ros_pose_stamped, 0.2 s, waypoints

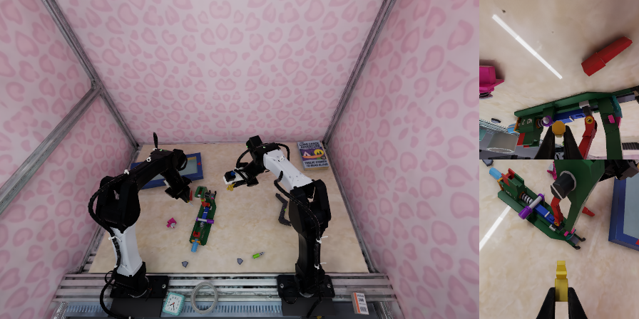R 352 -48 165, -8 65 -76, 87 41 26, 13. L 325 173 84, -23 -24 -94, 78 -62 -4, 10. Camera -114 -80 884, 64 1 -77, 0 -100 -2
right_pose: {position: {x: 0.3522, y: -0.0481, z: 0.1651}, orientation: {x: -0.464, y: -0.815, z: -0.278, w: 0.206}}
right_gripper: {position: 0.0130}
left_pose: {position: {x: 0.3254, y: 0.1735, z: 0.0838}, orientation: {x: 0.887, y: 0.429, z: -0.160, w: 0.058}}
left_gripper: {position: 0.0098}

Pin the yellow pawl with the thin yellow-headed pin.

right_pose: {position: {x: 0.3522, y: -0.0481, z: 0.1652}, orientation: {x: -0.464, y: -0.815, z: -0.278, w: 0.207}}
right_gripper: {position: 0.0000}
left_pose: {position: {x: 0.3135, y: 0.1713, z: 0.0765}, orientation: {x: 0.813, y: 0.536, z: -0.226, w: 0.024}}
left_gripper: {position: 0.0000}
